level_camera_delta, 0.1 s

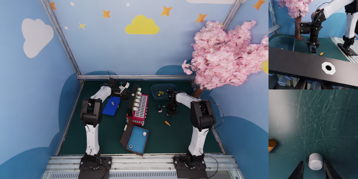R 305 883 487, 1 100 -2, 5 2 100, 37. L -3 701 536, 99 11 -12, -10 -17 -98, 24. Camera 903, 1 76 65, 100 -1 0

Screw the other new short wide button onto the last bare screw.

R499501501500453500499 L499504502433492509499
